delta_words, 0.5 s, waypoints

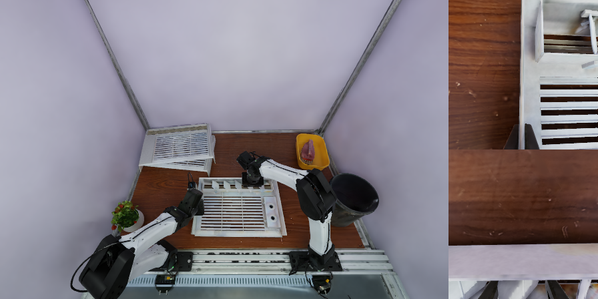R 121 846 454, 0 98 20, 100 0 -1, 41. L -150 850 351, 9 81 58, 99 -10 -2, 5. Camera 891, -2 78 63, 100 2 0

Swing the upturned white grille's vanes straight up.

R right 18 up 9 near 3 tipaway 0 open 1 L right 0 close 5
